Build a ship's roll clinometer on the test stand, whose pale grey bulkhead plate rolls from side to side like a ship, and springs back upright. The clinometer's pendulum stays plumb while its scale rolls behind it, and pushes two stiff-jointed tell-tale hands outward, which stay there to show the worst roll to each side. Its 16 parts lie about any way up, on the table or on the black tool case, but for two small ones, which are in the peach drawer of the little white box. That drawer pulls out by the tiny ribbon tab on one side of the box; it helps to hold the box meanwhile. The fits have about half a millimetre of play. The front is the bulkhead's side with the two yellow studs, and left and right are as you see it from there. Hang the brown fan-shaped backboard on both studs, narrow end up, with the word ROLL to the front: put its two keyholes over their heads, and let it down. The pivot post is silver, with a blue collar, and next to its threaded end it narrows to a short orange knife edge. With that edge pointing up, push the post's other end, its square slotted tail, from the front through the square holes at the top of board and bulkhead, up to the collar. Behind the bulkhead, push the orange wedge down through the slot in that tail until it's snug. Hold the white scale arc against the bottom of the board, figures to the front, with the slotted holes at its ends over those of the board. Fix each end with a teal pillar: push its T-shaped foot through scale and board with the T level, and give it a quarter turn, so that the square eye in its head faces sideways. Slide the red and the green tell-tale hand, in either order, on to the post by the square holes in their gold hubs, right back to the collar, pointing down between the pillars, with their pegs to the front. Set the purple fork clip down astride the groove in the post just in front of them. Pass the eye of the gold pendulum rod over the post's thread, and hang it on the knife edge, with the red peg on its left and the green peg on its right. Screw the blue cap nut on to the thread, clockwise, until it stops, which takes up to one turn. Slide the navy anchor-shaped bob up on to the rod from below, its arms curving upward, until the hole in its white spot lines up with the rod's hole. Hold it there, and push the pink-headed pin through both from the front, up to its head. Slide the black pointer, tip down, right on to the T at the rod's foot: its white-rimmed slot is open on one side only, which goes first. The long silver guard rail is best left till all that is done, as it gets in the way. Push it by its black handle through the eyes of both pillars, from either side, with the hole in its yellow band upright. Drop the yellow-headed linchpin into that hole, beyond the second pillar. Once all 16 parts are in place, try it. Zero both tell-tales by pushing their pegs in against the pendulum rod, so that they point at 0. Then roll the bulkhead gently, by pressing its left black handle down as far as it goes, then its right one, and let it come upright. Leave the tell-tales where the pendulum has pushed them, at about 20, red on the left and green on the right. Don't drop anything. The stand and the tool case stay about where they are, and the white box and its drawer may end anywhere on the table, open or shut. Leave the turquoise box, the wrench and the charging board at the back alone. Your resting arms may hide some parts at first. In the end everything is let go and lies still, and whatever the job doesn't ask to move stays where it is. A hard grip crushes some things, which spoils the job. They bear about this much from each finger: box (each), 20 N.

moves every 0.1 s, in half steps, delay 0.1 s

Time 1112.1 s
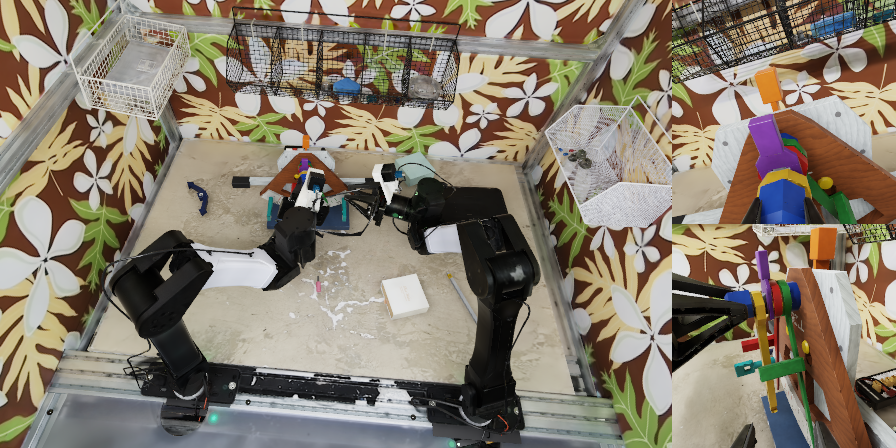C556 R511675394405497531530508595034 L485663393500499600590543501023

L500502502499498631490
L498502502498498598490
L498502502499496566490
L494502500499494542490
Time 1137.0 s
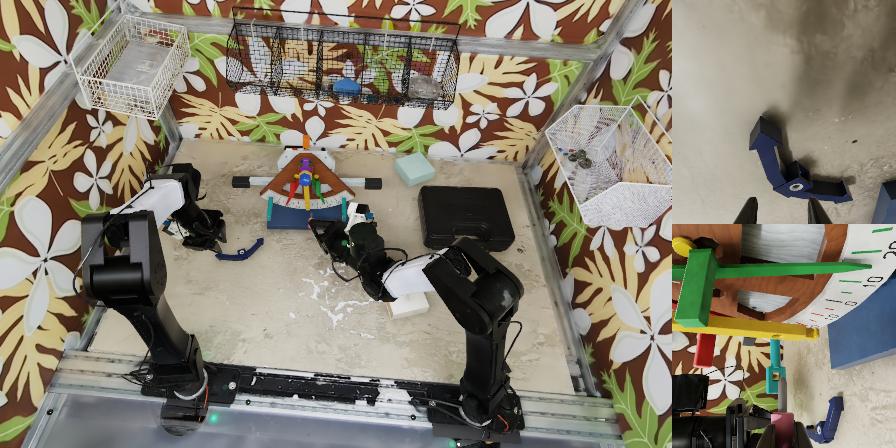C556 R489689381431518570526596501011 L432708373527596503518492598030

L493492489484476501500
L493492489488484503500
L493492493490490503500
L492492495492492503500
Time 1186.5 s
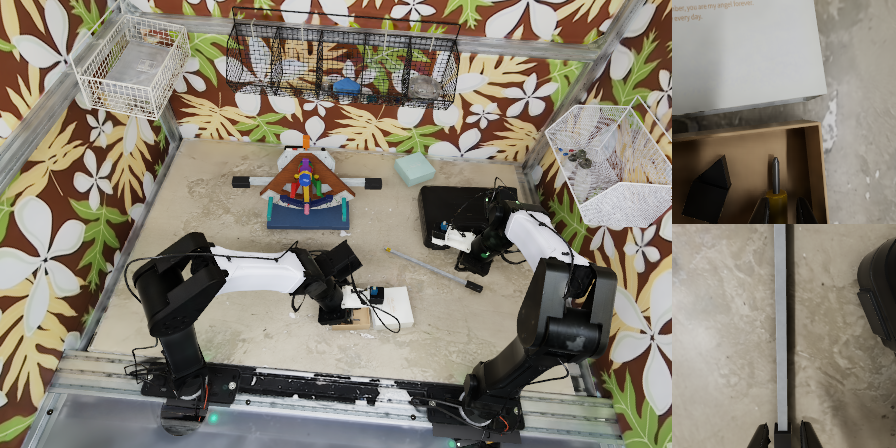C556 R580704359479597511547500588019 L514716329545589488494490401018

L494516504502494502500
L492512505502494502500
L492512505502494504500
L492512505502494504500
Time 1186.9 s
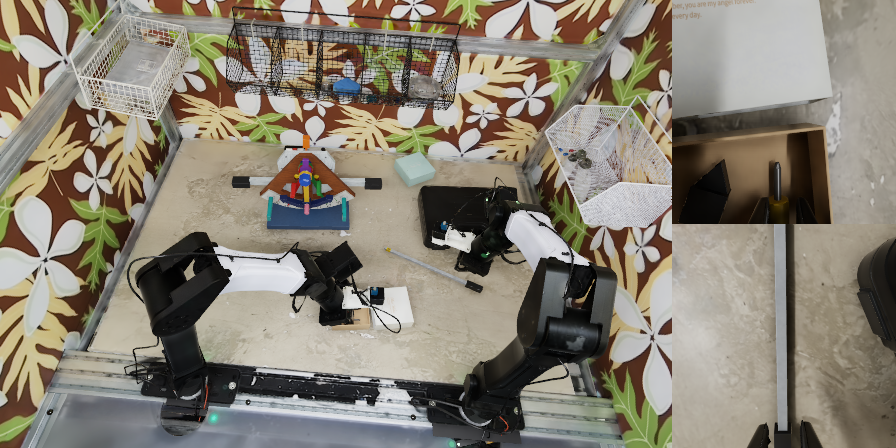C556 R580704359479597511547500588019 L514716329545589489494490401018

L492512505502494504500
L492510505502496502500
L494508502
L498502502
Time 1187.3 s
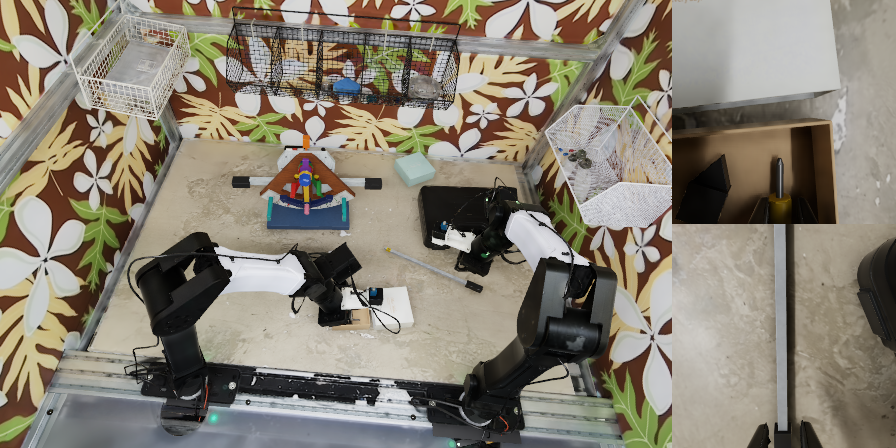C556 R580704359479597511547500588019 L513718329544589490496491401018

hold
hold
hold
L498500502500500502482
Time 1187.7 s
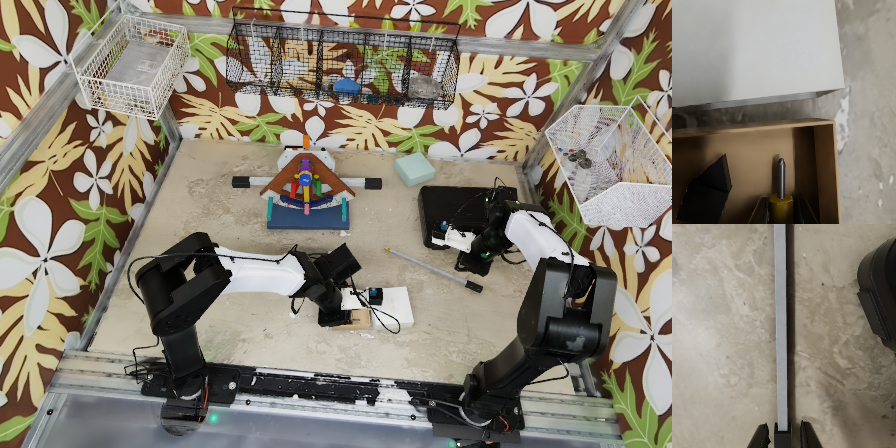C556 R580704359479597511547500588019 L513718329544589490496491400018

L498500502500500502482
L498500500500500500489
L500500498500500500490
L498500498500500500490
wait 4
L500494498
L500488500
L498468502
L496448504500498500490
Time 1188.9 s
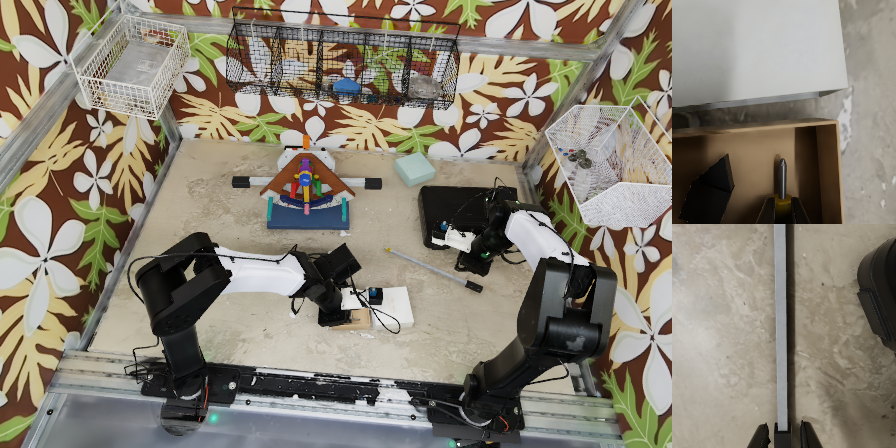C556 R580704359479597511547500588019 L513718330544589491496491400011

L490424505498496500490
L493404513498494496490
L483410517489486493490
L470430521479476494490
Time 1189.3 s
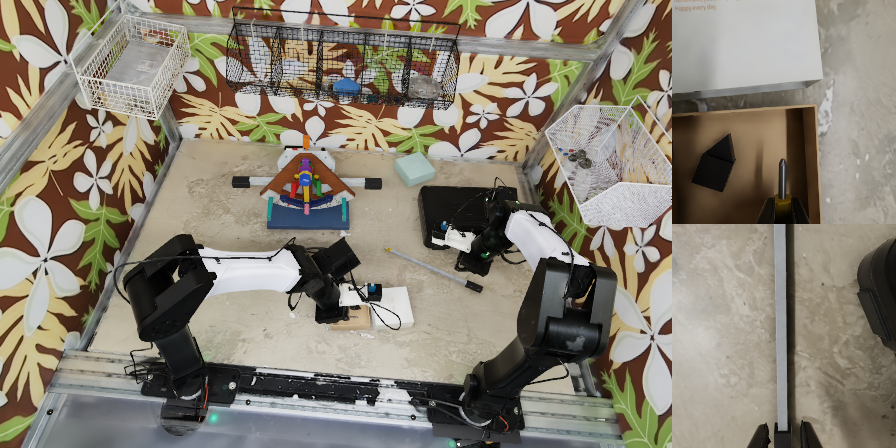C556 R580704359479597511547500588019 L511708330543590491499491400011

L459454519469470494490
L459464515463470493490
L461466511461468489490
L459466509459466487490
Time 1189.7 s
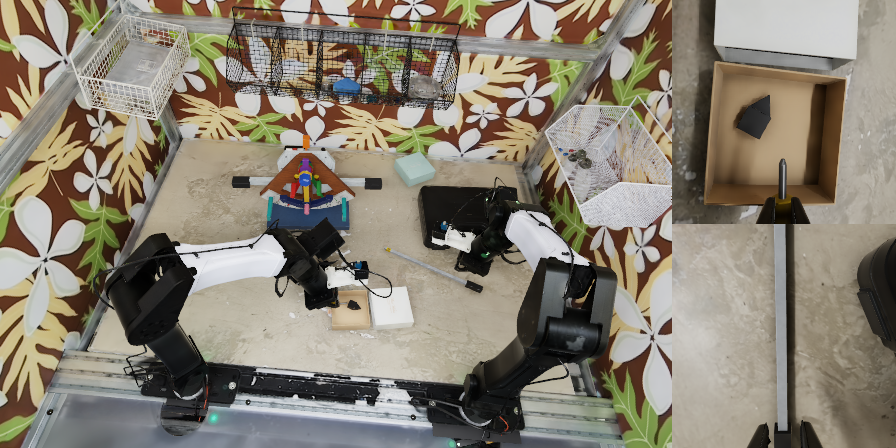C556 R580704359479597511547500588019 L502705336546587486519475405011

R482502495500498498500 L456468508457466487490
R465502491 L456468508457464485490
R440504481500498494500 L464470503461470487490
R423504470497500490500 L470470498465474487490
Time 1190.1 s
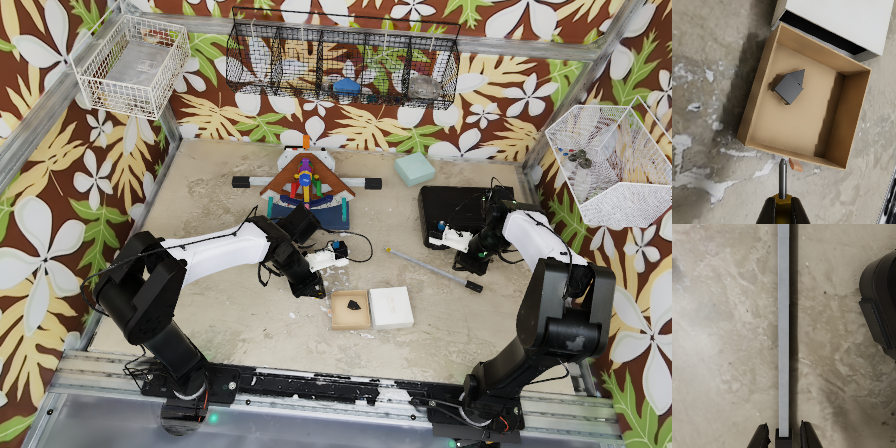C556 R574704359480597510543499590019 L494703340552583481536458417011

R421504462497504488500 L476470498469478486490
R446502472499508490500 L484472495475484488490
R452504474499510488500 L484472495477484490490
R446504472499510488500 L482472497477482488490
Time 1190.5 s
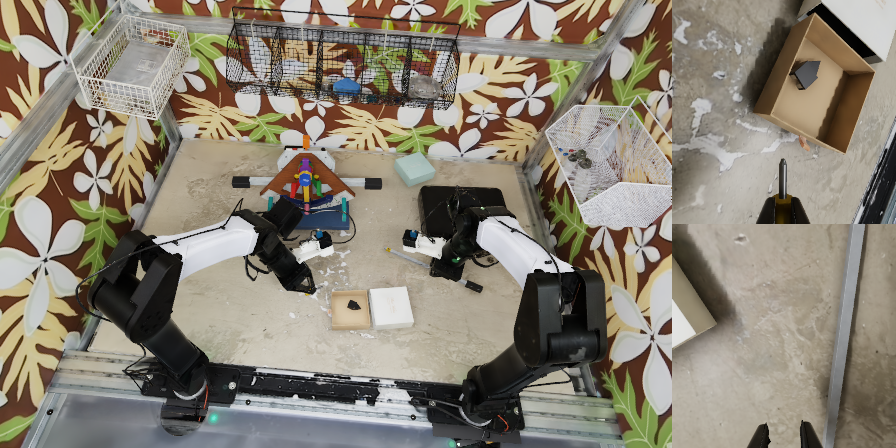C556 R563704355482598509541499591019 L491703341556580478543450425011

R433506469499510486500 L476472502473478488490
R448504472499508488500 L480474502477484490490
R452504474501512488500 L484474499477484490490
R450504472501512488500 L482472501477484488490
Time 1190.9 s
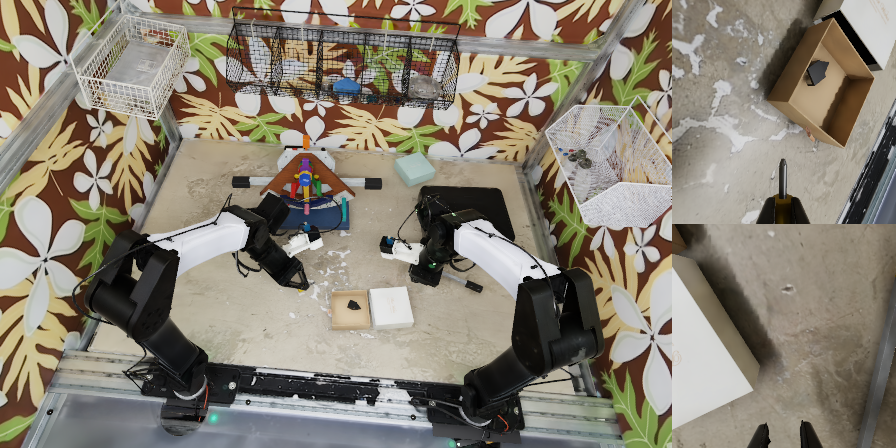C556 R551704351487599507539498592019 L486701343560577477549442435011

R437504469501510486500 L478472506475478488490
R448504476501508490500 L484476503477484490490
R452504482501512488506 L486476501477484490490
R447504484501512486506 L484476501475482488490
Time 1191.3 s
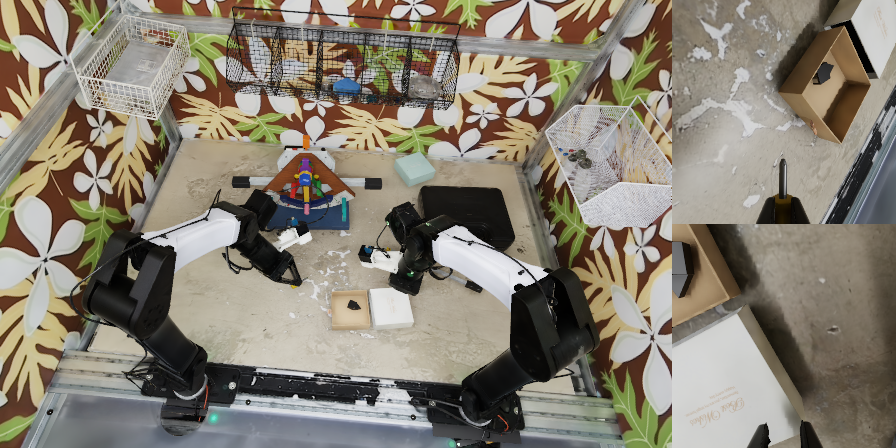C556 R540704346490599507538497592022 L482700345563574477554436445011

R432506481499510486500 L477476508471478488490
R446506480499508488500 L484478505475482490490
R452506480499510488500 L484478505475482490490
R450504478501510486500 L485474507475480488490
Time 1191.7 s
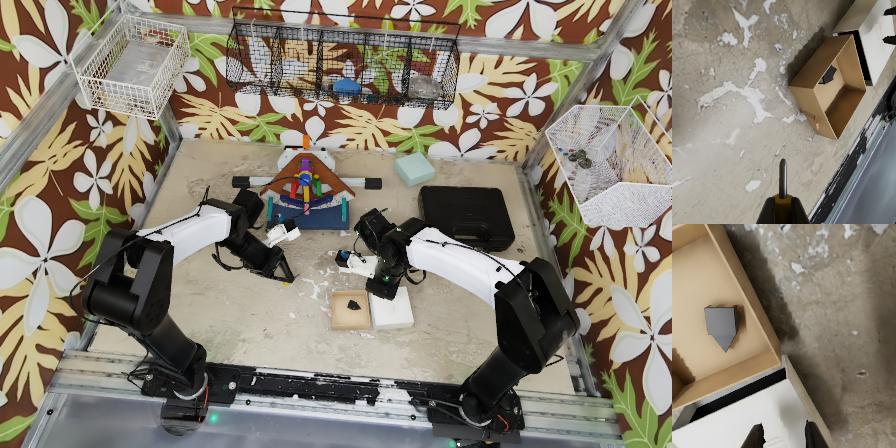C556 R528705343494600507538496593025 L478700346567571477558431458011

R434504477501508484500 L479472514473476486490
R452506480501508486500 L487476511477482488490
R462506481501510486500 L483472513473478488490
R468506480501510486500 L475468518469472486490
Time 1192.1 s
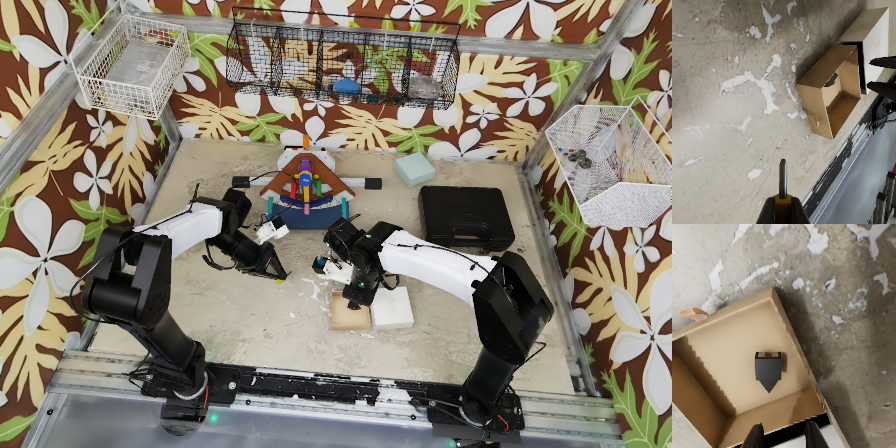C556 R517705339498600507537495593025 L474699348571567477561426472011

R477504490501508488500 L462466527463464485490
R489506491501506490500 L458466525459462485490
R508506495501506492500 L464466525459464483490
R512504501501506492500 L470466525459466483490
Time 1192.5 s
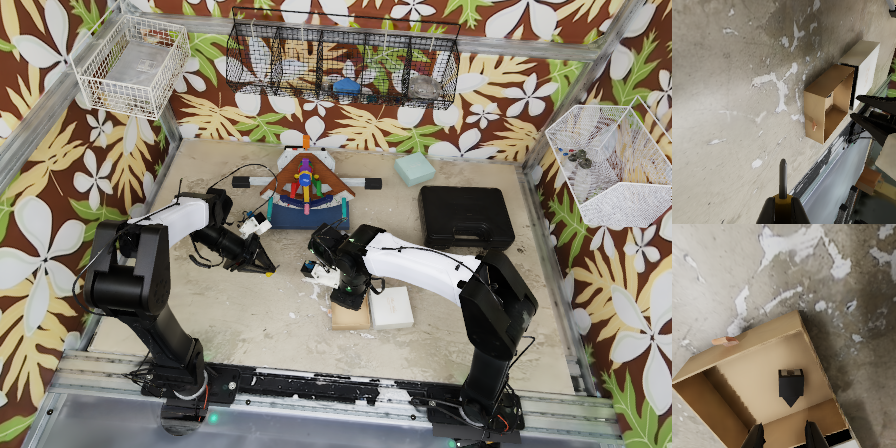C556 R513705338500600506538494592025 L464698353577561482562421499011

R510504503502506494500 L481470540458466481490
R510504503502504494500 L490474553456464479490
R508504501502504494500 L501480568456464477490
R506504502 L508482570460468475490
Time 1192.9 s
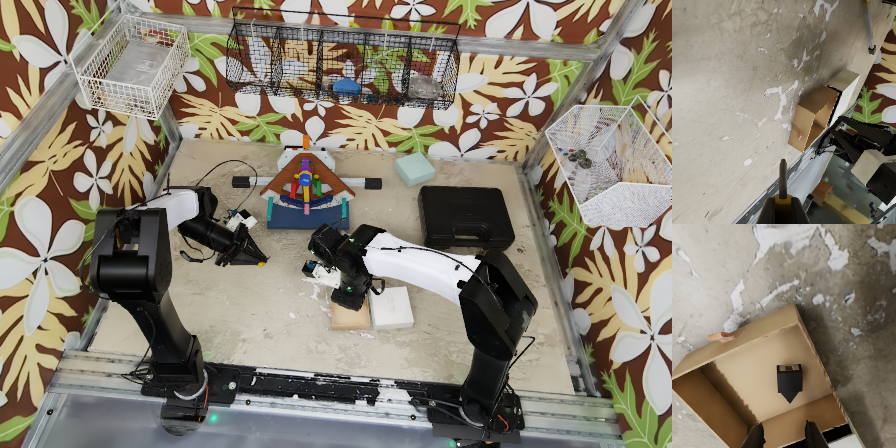C556 R514705338502600507539493592025 L462698360582555484557421521011

R502502502 L511482561466472477490
L510480553470476478490
L508480546474478482490
L506480546479480484490
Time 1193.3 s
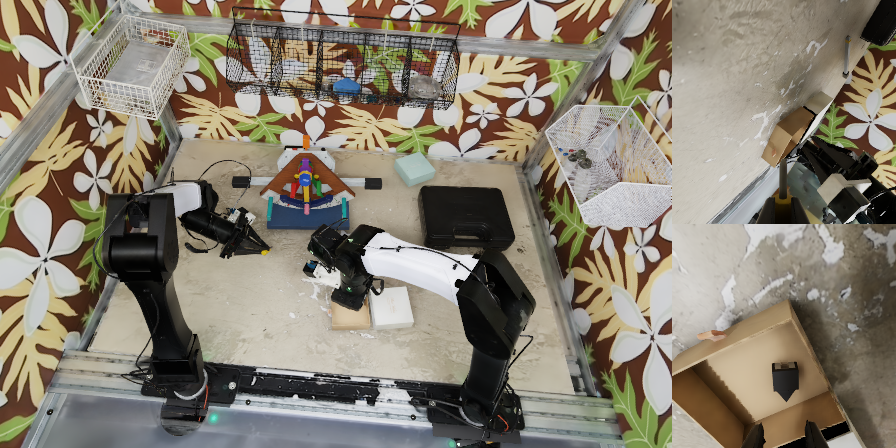C556 R514706338504600507540492591025 L463699368587548486549422538011

L503482540483482483490
L503482536485484485490
L503482532487486485490
L503482532489488487490
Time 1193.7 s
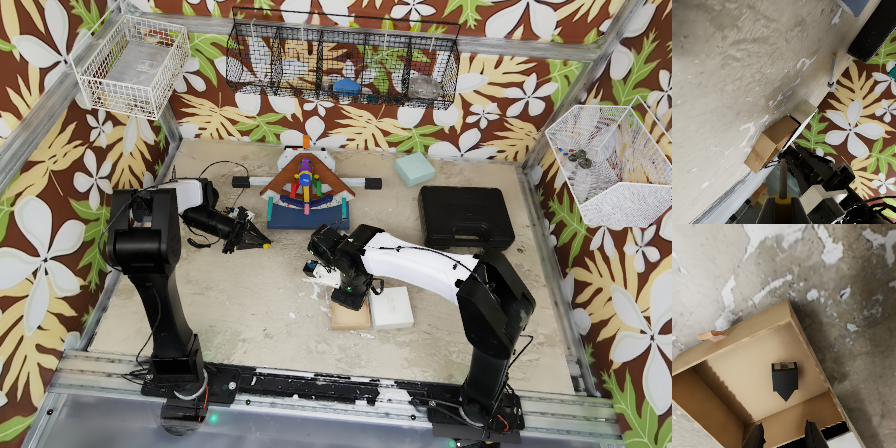C556 R514706338504600507540492591025 L463700371589544488545424547011

L503482532489488487490
L503484534489488487490
L502484526491490489490
L502482520495492488490
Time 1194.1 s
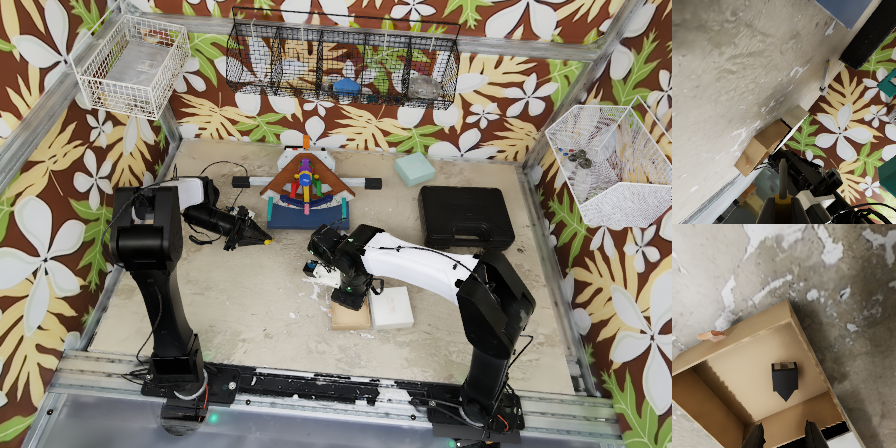C556 R514706338504600507540492591025 L463700374590543489542425551011

L499482516497492490490
L499482516497494490490
L501482514497494490490
L501482512497494490490
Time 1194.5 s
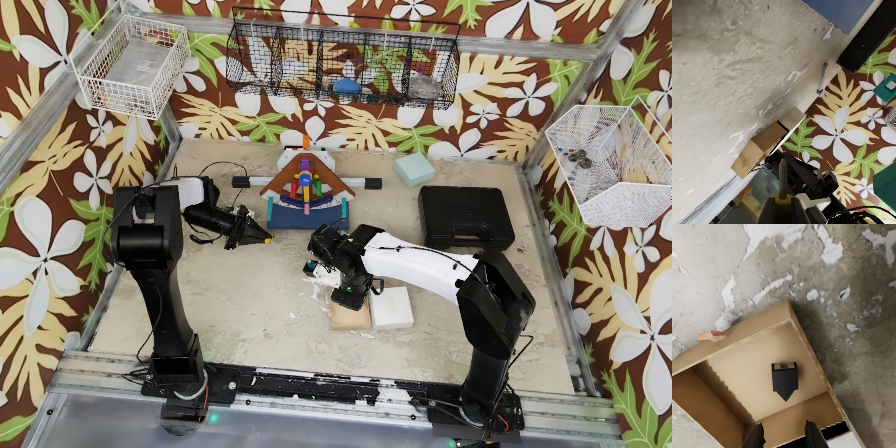C556 R514706338504600507540492591025 L463700375590542490541425552011

L501484510497496490490
L500490506498498494490
L500494502
L502496496
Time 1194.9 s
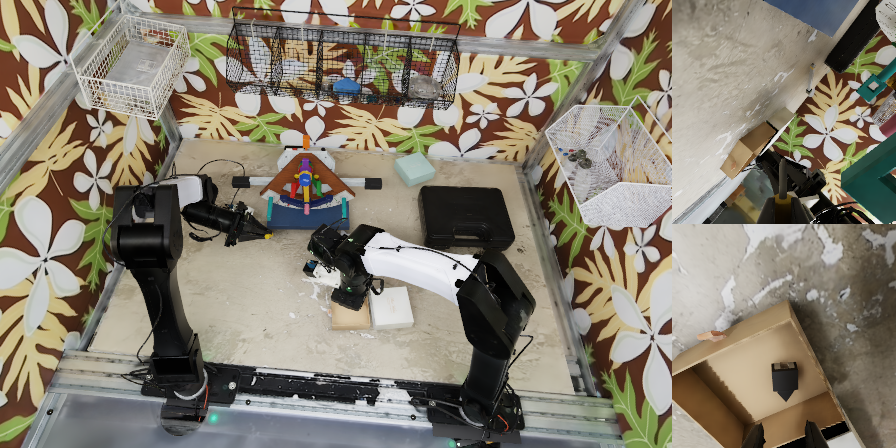C556 R514706338504600507540492591025 L463698377592538492537424553011

L500498496
hold
hold
hold
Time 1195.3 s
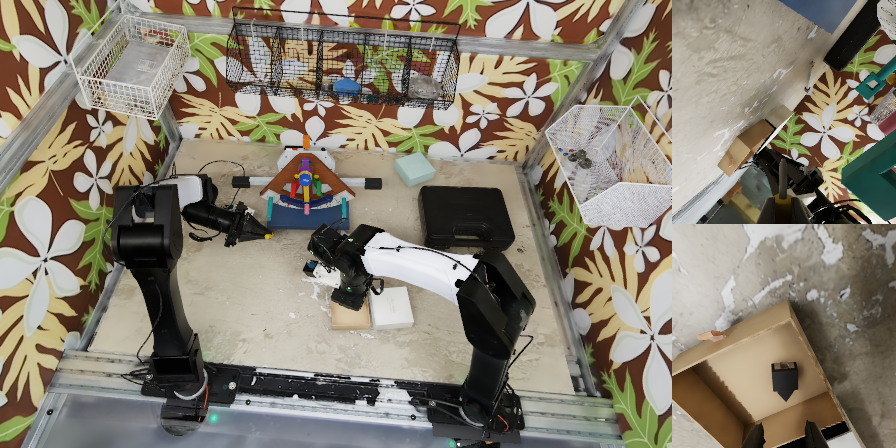C556 R514706338504600507540492591025 L463698376592538491536424554011

hold
hold
R502506502
R504514504500498500500
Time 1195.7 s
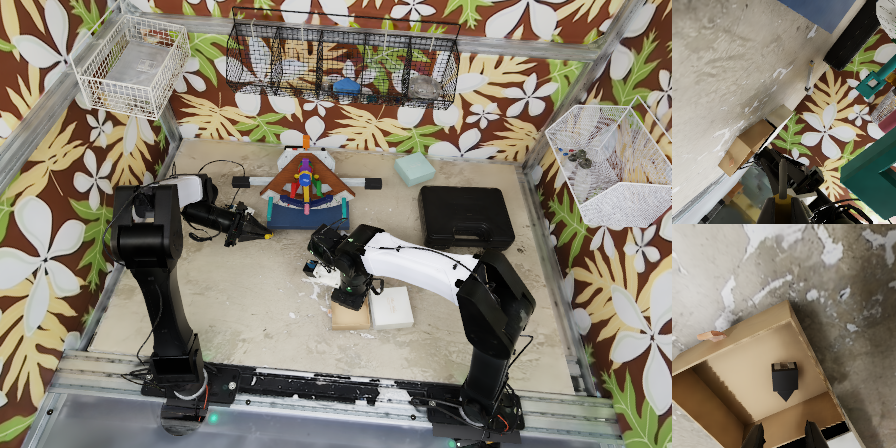C556 R514706338504600507540492591025 L463698376592538491537424553011

R504528504500496502500
R506542504500492500500
R510550501500492500500
R508548503
R504534504
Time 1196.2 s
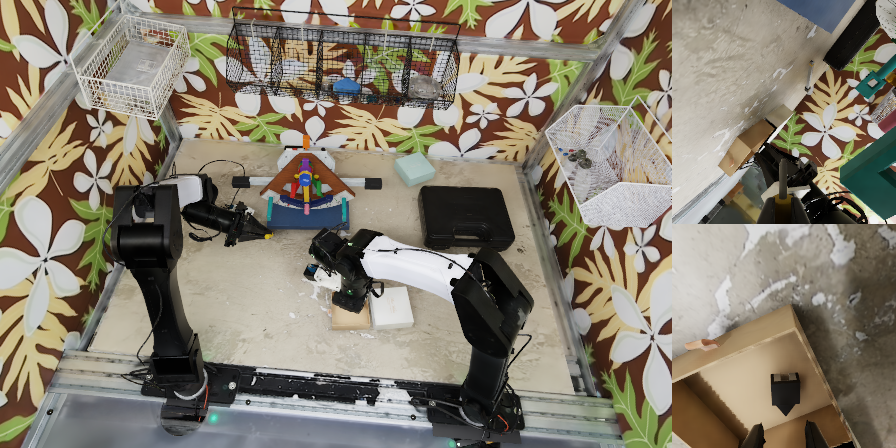C556 R515711338504600507538492592025 L463698376592538491537424553011

R502528506
R502526504
R508526501
R508528501
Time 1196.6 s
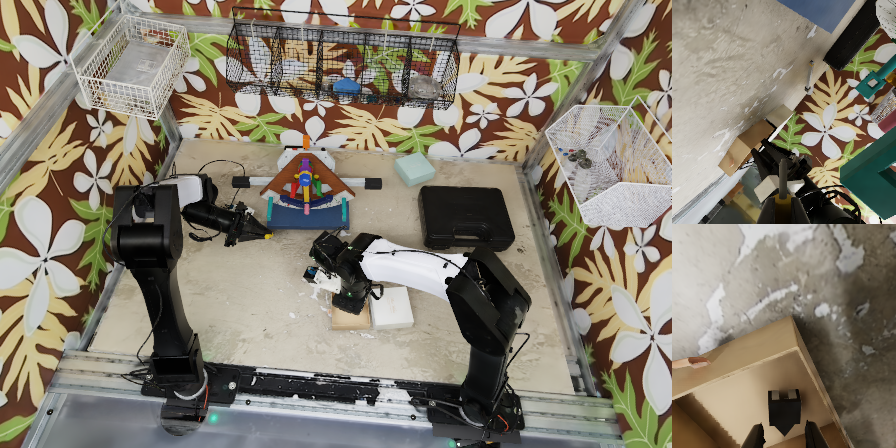C556 R514713339503600508537492592025 L463698376592538491537424553011

R508528501
R508528499
R510526499
R510522499
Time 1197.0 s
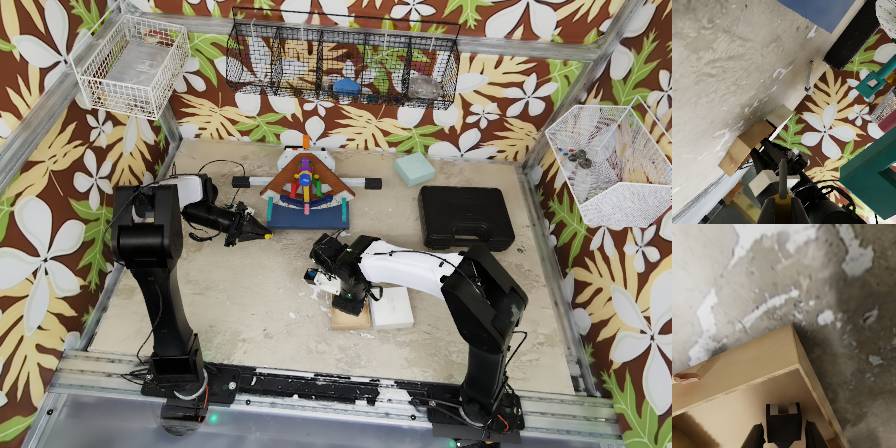C556 R514716339503600508537492593025 L463698376592538491537424553011

R508518499
R508516497
R510514497
R510514497
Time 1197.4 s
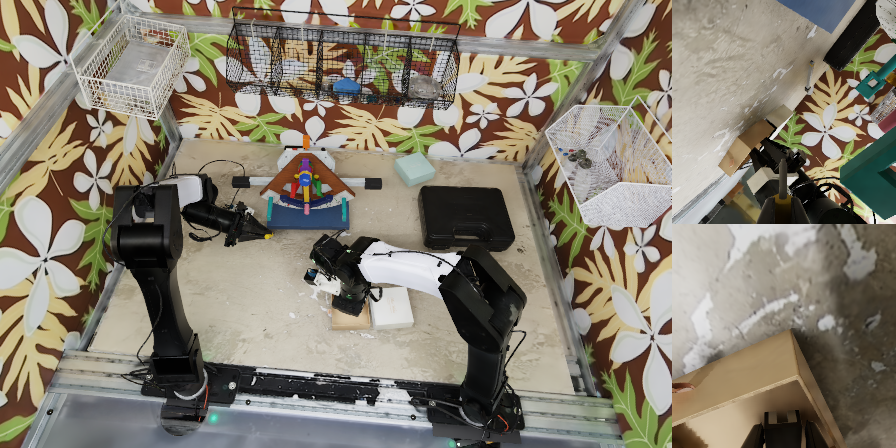C556 R514717339503600508537491592025 L463698376592538491537424553011

R512514495
R512514495
R510510497
R504504500
